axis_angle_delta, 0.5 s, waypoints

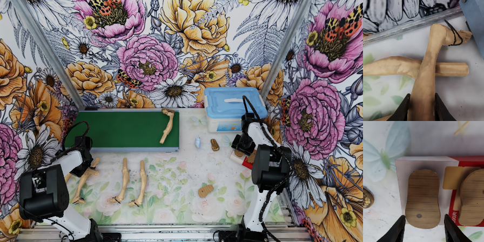R 388 -362 66, 7 -2 -100, -55 -84 -2, 51. L 309 467 49, 13 54 -83, 95 -30 -4, 32. Camera -104 -49 901, 65 -1 -76, -1 -100 0

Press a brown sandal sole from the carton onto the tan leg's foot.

right position: 0.0 0.0 0.1; gripper: 3.9
left gripper: 0.0
